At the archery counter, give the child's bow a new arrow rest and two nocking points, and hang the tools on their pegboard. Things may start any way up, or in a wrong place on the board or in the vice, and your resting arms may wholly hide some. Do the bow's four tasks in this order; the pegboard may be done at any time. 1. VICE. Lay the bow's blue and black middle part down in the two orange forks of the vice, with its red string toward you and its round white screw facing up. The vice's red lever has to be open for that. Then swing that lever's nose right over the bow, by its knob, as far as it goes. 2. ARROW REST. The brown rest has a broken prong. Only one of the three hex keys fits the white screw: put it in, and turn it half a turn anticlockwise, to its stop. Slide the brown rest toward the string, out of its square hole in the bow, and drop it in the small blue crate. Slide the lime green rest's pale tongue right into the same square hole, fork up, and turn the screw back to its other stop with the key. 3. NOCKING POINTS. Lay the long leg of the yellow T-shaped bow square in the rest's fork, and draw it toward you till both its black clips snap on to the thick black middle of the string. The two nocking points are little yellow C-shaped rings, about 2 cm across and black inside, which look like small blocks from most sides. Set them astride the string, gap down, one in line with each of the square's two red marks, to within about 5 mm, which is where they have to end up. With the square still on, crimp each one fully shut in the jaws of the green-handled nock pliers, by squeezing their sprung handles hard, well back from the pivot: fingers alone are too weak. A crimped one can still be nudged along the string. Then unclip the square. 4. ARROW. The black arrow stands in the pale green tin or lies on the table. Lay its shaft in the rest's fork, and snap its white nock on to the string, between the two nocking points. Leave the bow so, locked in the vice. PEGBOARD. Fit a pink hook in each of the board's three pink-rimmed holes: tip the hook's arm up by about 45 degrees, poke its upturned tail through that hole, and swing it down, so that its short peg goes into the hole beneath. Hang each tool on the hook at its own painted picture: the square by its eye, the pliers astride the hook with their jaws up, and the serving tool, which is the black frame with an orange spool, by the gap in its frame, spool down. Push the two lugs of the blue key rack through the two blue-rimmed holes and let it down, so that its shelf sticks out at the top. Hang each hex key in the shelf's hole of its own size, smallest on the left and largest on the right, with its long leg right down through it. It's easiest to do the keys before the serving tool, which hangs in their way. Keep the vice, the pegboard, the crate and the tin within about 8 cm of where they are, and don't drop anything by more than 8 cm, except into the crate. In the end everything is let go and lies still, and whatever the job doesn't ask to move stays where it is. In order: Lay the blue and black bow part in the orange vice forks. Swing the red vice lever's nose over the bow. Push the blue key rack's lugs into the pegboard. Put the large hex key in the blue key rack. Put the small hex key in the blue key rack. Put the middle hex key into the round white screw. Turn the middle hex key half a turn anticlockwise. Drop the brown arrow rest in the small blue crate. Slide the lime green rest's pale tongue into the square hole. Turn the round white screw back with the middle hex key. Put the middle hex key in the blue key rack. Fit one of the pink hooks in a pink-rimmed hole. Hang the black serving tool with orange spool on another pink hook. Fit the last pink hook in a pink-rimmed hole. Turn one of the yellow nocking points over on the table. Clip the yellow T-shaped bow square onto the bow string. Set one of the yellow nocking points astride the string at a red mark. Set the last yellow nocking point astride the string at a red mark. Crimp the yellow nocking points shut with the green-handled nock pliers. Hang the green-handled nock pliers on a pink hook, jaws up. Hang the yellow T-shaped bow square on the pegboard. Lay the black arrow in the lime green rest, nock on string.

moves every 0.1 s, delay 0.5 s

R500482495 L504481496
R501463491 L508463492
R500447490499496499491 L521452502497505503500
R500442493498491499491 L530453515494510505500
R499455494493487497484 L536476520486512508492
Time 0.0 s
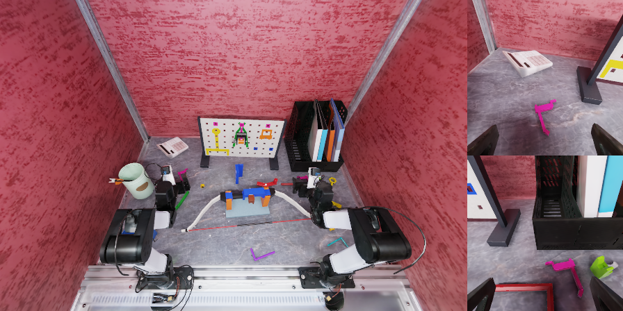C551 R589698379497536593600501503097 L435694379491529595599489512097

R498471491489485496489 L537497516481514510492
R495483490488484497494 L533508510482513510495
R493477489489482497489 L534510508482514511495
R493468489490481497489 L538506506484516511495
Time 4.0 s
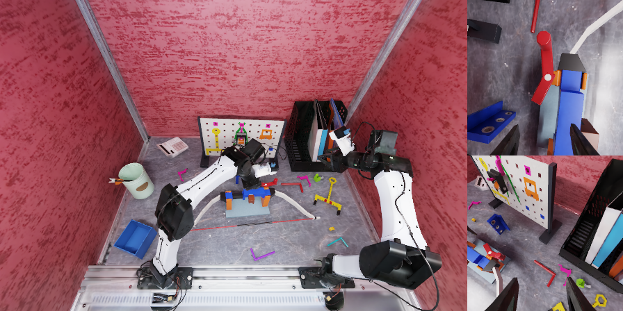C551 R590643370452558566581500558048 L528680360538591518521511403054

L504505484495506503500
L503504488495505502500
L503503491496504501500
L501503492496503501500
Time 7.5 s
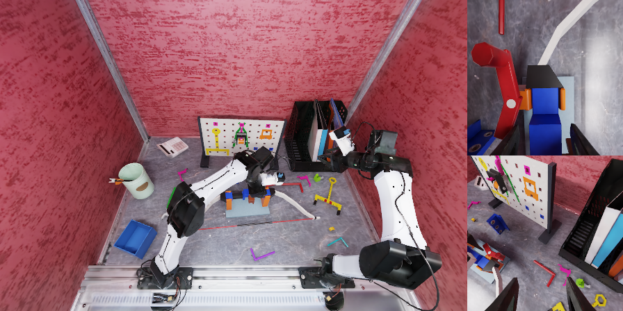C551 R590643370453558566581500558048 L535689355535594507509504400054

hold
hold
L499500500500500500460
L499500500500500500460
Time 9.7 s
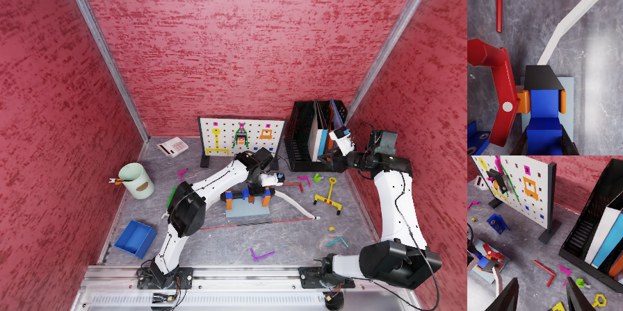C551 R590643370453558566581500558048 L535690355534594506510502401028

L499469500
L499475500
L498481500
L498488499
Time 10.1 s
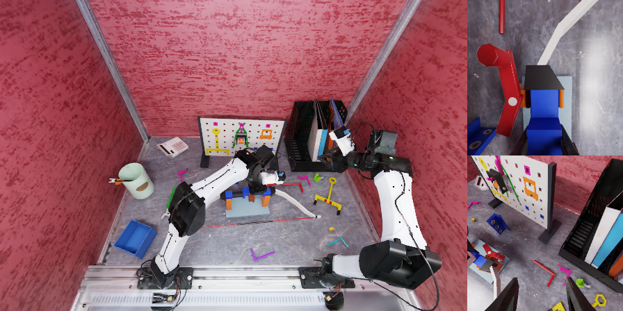C551 R590643370453558566581500558048 L535687355534594505510502401028

L498490499
L500489501
L500488502
L501489502
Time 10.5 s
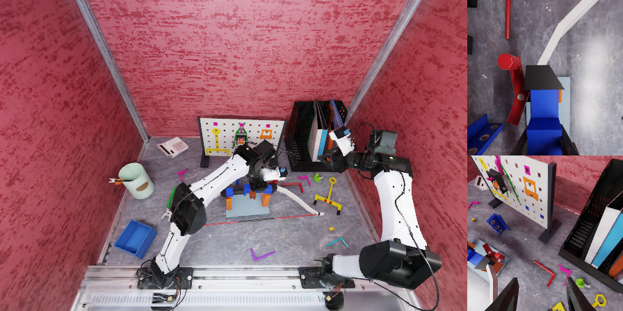C551 R590643370453558566581500558048 L535681355534594506510502401028

L500492501
L499496500
hold
hold
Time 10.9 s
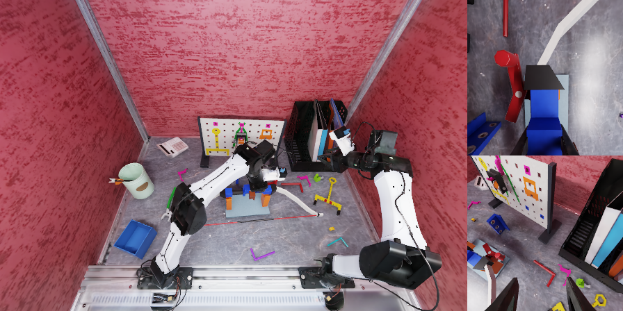C551 R590643370453558566581500558048 L535681355534594505510501401028

L500498501
L500498501
L500498501
L500498501
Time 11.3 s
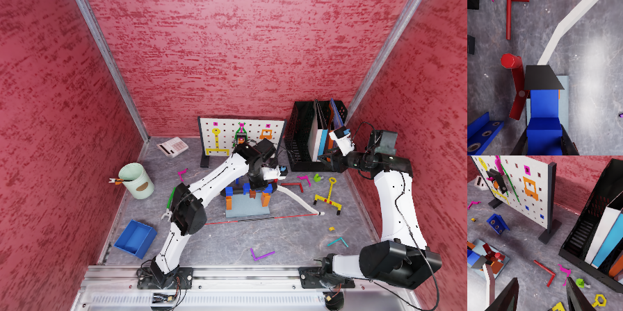C551 R590643370453558566581500558048 L535679355534594506510502401028

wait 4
L496487500502498493490
L491475500504497488490
L486465499506496483490
L486453499508495479490
L490449500509496476490
L493452500508496476490
L494457500508496476490
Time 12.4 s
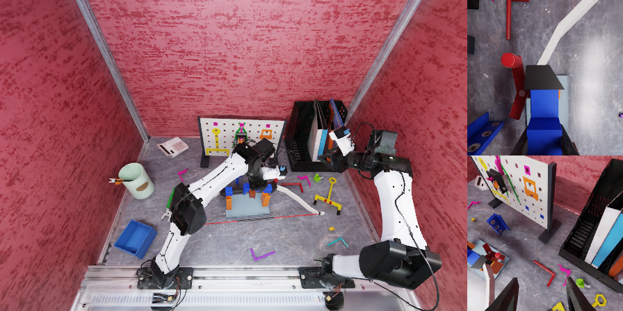C551 R590643370453558566581500558048 L534679355536593505511502401028

L494460500507496477490
L494460499507497476490
L495457500508497475490
L495456500509497475490
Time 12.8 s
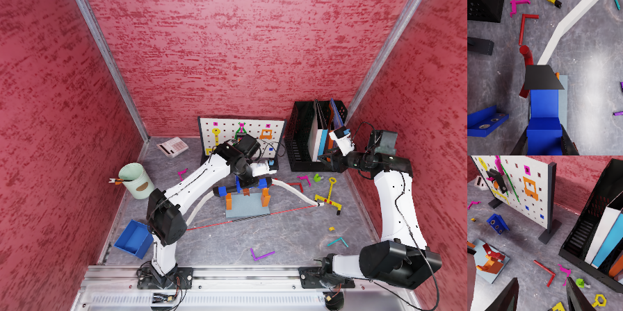C551 R590643370453558566581500558048 L527667354550586512516505401028

L496456500509497475490
R488503509503498502500 L498459500509498476490
R476506517506496503500 L499462500508498478490
R466508523508495505500 L500465501508498480490
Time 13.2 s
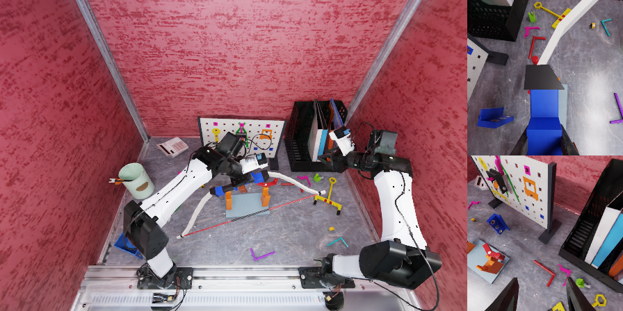C551 R590643370453558566581500558048 L521658353564574519522507403028

R461502524511494506500 L500466501508498481490
R462497524513495506500 L499467500508498481490
R462494523514496507500 L498467500508498481490
R460493518514495508500 L498467500509499480490
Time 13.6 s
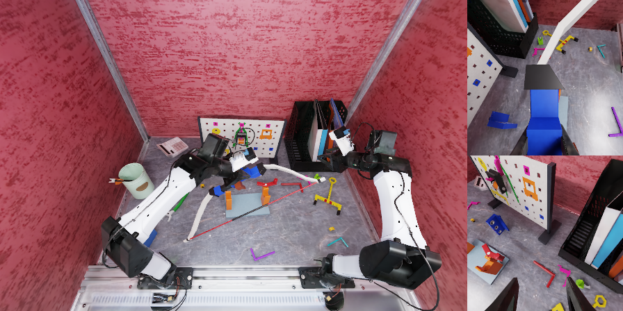C551 R588644371452557566581500559048 L517649352576560526528507404028

R458492514514495509500 L498466500509499480490
R457490511514495510500 L498466500510499480490
R457488505514494511500 L499465499510498481490
R457485501514494512500 L498465499510498481490
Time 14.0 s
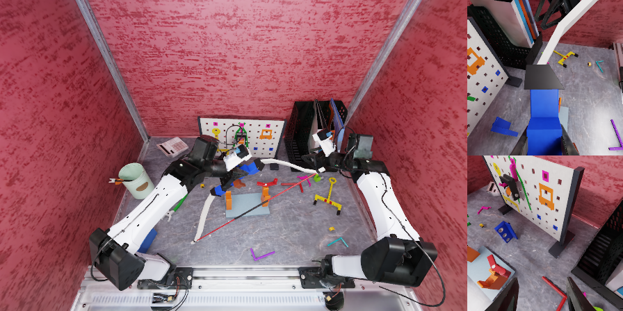C551 R575650376443551564575501566048 L515643351582548531532506405028

R458484497514494512500 L498465498510498481490
R471481498512496510500 L498469500509499484490
R472480494512496510500 L498470500510498484490
R470480489512495511500 L497470500510498483490
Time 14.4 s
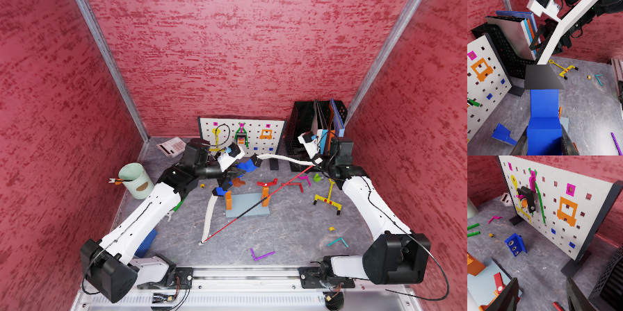C551 R561653379434541563569502572048 L513639351587536534535505407028

R463484482511493513500 L496471498510497482490
R472483486509495511500 L497471499510498485490
R476480485510495512500 L496469498511497484490
R476478481510495513500 L495468498511497483490
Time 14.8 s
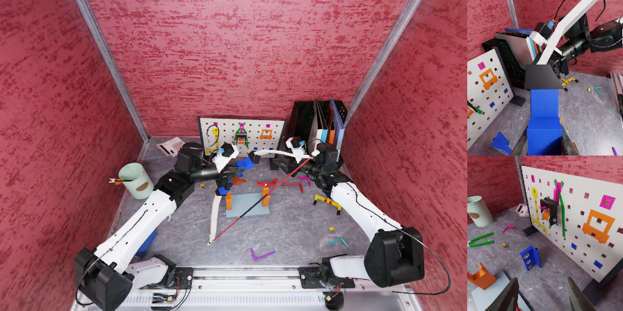C551 R548655377425530560563503577048 L512635350589524537538503407028

R470482473510492514500 L493470497511496482490
R476482479508494511500 L494471499510497485490
R480479478508494512500 L494470499511496484490
R481478473508494513500 L494470498511496483490
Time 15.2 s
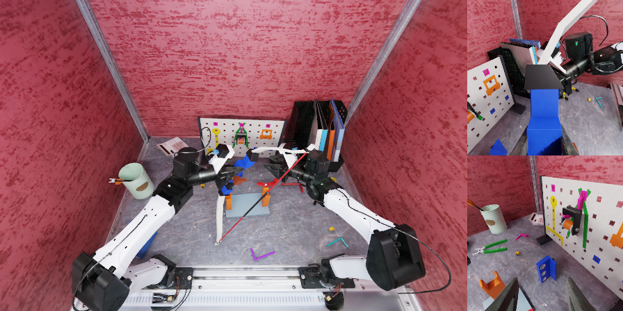C551 R538656371419520554556505582048 L511633350591514540540502408028

R479482467507492514500 L493472496511495482490
R483482473506494512500 L493473496510496484490
R488478479507495512500 L493471497510495485490
R491478483506496511500 L493471497510495485490
